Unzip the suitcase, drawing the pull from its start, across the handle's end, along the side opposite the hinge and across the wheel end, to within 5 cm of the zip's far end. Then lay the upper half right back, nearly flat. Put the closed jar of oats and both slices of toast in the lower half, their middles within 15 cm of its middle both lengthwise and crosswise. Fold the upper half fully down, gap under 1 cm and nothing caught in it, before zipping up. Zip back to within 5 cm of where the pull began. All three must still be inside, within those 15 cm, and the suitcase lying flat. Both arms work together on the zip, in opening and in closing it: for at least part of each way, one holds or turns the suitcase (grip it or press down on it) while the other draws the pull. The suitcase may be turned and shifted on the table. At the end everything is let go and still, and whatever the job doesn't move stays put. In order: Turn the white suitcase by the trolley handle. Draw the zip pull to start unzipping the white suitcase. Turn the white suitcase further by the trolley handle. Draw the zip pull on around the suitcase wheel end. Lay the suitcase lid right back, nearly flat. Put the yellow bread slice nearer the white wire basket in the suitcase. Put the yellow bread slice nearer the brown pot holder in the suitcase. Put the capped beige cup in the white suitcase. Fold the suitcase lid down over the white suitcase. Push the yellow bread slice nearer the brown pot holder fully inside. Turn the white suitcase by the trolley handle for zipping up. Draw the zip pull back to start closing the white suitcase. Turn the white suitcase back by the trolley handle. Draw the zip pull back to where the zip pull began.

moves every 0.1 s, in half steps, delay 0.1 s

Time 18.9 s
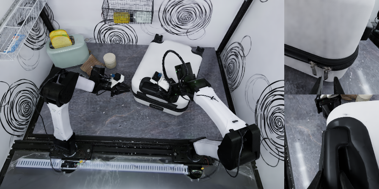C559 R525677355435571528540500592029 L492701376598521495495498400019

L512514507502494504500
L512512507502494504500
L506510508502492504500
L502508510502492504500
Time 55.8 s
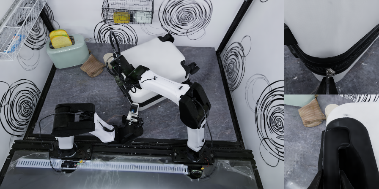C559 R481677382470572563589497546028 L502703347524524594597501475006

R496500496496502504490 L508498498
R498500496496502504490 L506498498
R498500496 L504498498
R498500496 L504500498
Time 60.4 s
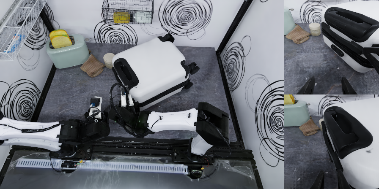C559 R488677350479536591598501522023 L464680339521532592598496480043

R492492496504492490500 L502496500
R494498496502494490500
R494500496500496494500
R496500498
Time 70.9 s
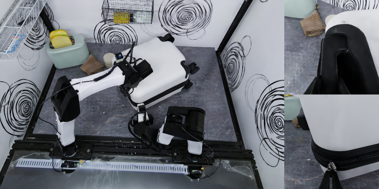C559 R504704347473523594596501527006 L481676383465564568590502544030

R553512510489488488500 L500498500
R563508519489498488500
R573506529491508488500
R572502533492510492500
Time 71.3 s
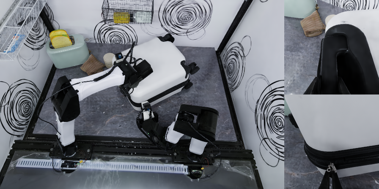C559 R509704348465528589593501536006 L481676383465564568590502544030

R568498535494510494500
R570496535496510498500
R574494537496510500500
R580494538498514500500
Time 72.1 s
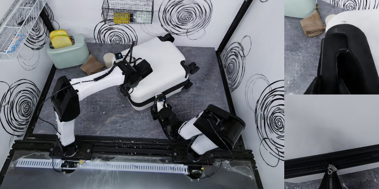C559 R528703358469534589594499533006 L481676383466565568590501544029

R572490533502512504500
R563488529502510504500
R555488523504508504500
R547488518504504506500
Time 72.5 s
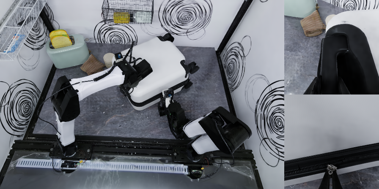C559 R536703363470535589595500532006 L481676383466565568589501545029

R543486516504500506500
R539486512506498506500
R537486512506498506500
R535486510506498506500
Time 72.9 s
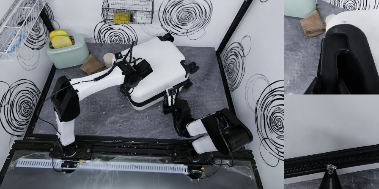C559 R540702365466534587593500537006 L481676383466565568589501545029

R534486508506498506500
R534486508506498506500
R532486508506498506500
R530488509506496506500
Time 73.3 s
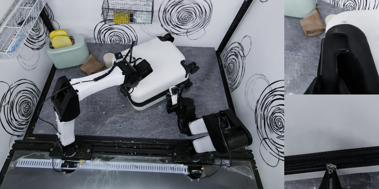C559 R544702366460534585591501542006 L481676383466565568590501544029

R528488509506496506500
R529488511506496504500
R528488509506494504500
R528488509506494504500
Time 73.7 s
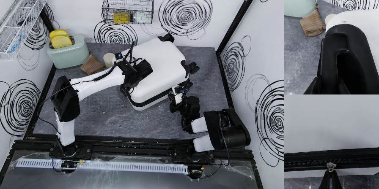C559 R547702367455532583588501547006 L481676383466565568590501544029

R529488511506492504500
R527488511506492504500
R529488511506490504500
R531486513508490504500
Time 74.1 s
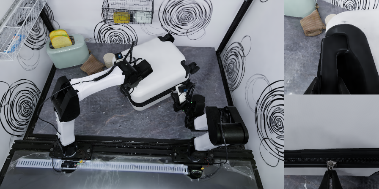C559 R550701369450531581585502552006 L481676383466565568590501544029

R531482515508490504500
R537482520510494504500
R545480524510498502500
R545482526510498504500
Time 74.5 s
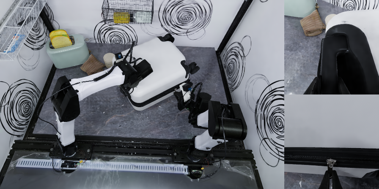C559 R555701370444529578582503557006 L481676383466565568590501544029

R547484524510498504500
R543486522510496504500
R543488520508496506500
R545488520506496506500
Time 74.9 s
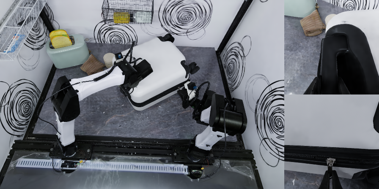C559 R560700373440525576579503561006 L481676383466565568590501544029

R549490520506494506500
R549490522504494504500
R545492522502494504500
R535492514
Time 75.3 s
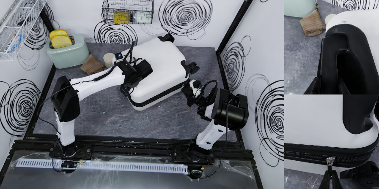C559 R566700376436522574576503565006 L481676383466565568590501544029

R529492515502500504500
R525492515
R525492517502504502500
R527492519502506500500
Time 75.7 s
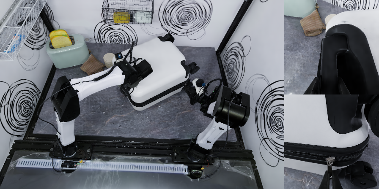C559 R569700378434521572574502567006 L481676383466565568590501544029

R529492521502508500500
R531490525502510498500
R529490523502510498500
R525490521500510500500
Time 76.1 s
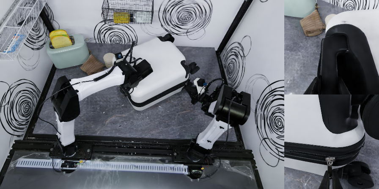C559 R571700379433520572573502568006 L481676383466565568590501544029

R521490519500508500500
R519490517500508500500
R519490515500508500500
R517492515500508500500
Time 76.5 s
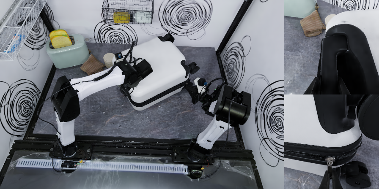C559 R572700380434520572574502568006 L481676383466565568590501544029

R515492513500508500500
R513492511500506500500
R508492508
R504492504
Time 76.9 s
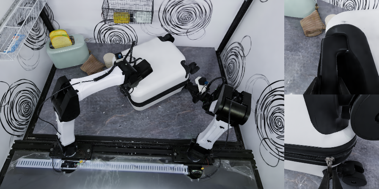C559 R573699381436521574576502565006 L481676383466565568590501544029

R500494502
R500494500
R500494500
R500494498
R498496498
R498496498
R498496498
R498496498
R498496498
R498496498
R498494498504498500500 L500500504500502500500
R496492496 L500500508500504500500
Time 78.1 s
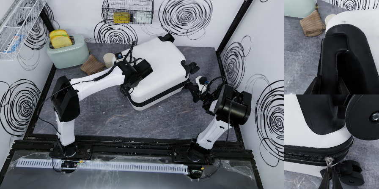C559 R574699382437521575577502564006 L481676383466565568590501544029

R494492494506496502506 L503500512498506500500
R492490492508496502500 L505502514498508500500
R489488488510494504500 L507502516496510498500
R485486487514492501500 L509502518496512498500
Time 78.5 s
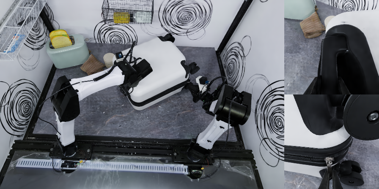C559 R574699382438521575577503563006 L481676384466564569591502542030

R483486487516488501500 L509502522496514496500
R481486485516486503500 L509502524496514496500
R479486483518484501500 L515504525496518494500
R477486481518484501500 L519504527496520492500
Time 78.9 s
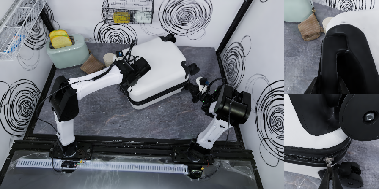C559 R574699381438519576578504562006 L480676387468564570592504539030

R475488477516484501500 L522504533494524492500
R473492477514484501500 L526504537494528490500
R469492473514484499500 L526506543494532490500
R465490470514486497500 L526506545493536488500
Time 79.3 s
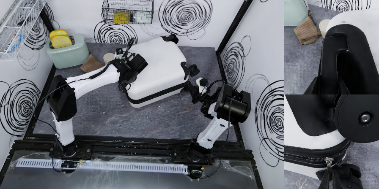C559 R573699380438517577578505562007 L480676391472564571594505532030

R458490468514486497500 L526506549493538488500
R454490468514488495500 L528506551495540486500
R455490470514490493500 L527506553495538486500
R459490472514492493500 L526506549495536486500
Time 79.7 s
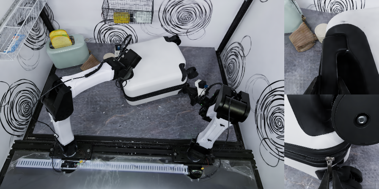C559 R570699377437515576577506563006 L477676397479565573597507522030

R467490478512494491500 L530506541495530484500
R471492479512492491500 L530506535497524484500
R473496481510492492500 L529506529499520484500
R473498481510492492500 L527506527499516484500
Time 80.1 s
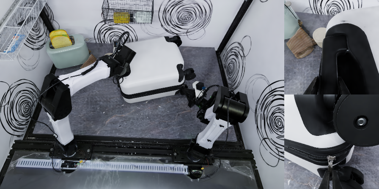C559 R567698374436514576577506564006 L475676402483565574598509516030

R471498479510490492500 L525506527499514484500
R469500479510488492500 L521506527499514484500
R467502478510488492500 L519506529501512484500
R467502476510488492500 L517506529501510484500
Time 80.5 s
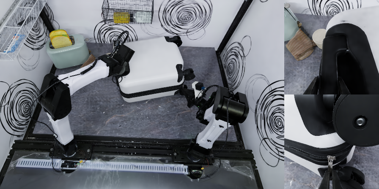C559 R565698374436514576577508564006 L474676403484565574599509514030

R469502477510488492500 L519506527501510484500
R473502479510488492500 L521504523501508482500
R475502479512488489500 L521506523501508482500
R475502481512488489500 L523506521501508482500
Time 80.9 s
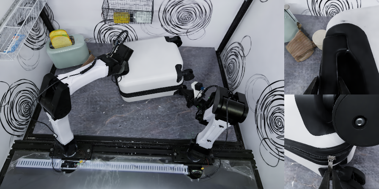C559 R565698373436514576577508563006 L474676404484565574599510513030

R475502481512488489500 L523506521501508482500
R475502481512488489500 L523506521501508482500
R477502483510488490500 L523506519501506482500
R481502485510488492500 L525506515501504482500
R485502489508490492500 L527504513501504482500
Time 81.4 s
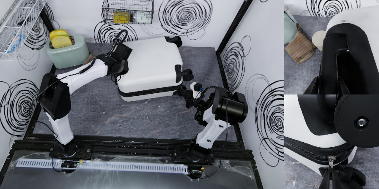C559 R563698373435513575576507564006 L473676405485565574599510511030

R489502488506492494500 L527504511501502482500
R492502490504492496500 L526504509501502484500
R492502492502494498500 L526504507501502486500
R494502494 L526504505501502486500
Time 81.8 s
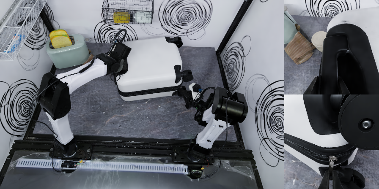C559 R562698372434513574575502566007 L473676406486565574599508511030

R496502496 L526504505501502486500
R496502496 L526504503501502488500
R496502496 L524504503502504490500
R496502496 L522504501500504492500
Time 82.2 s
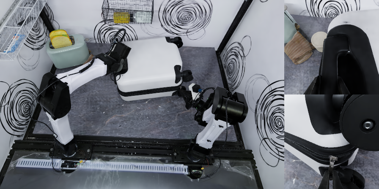C559 R562698372434513574575501567007 L473675407487565575599506512029

R498502496 L518504501500504494500
R498502498 L516504501500502494500
R498500498 L516504499500504494500
L516504499500504494500
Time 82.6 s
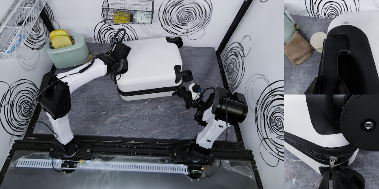C559 R562698372434513574575501567007 L473675407488565575599505512029

L514504497
L514504497
L514504495
L514504495
